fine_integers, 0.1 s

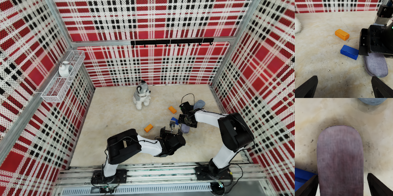R 333 -222 28, 33 -13 -94, -35 -94 1, 77. L 250 -90 90, 86 -27 -43, -27 -96 6, 89. Camera -135 68 881, 65 0 -76, -3 -100 -2
33252,-22187,2786,29772,-5388,5376,7717,25028,-8975,9047,24814,-2899,15572,8922

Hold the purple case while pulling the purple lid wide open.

32681,-22260,3029,30314,-5149,2774,7784,24322,-11969,6893,24990,-3467,15740,8870
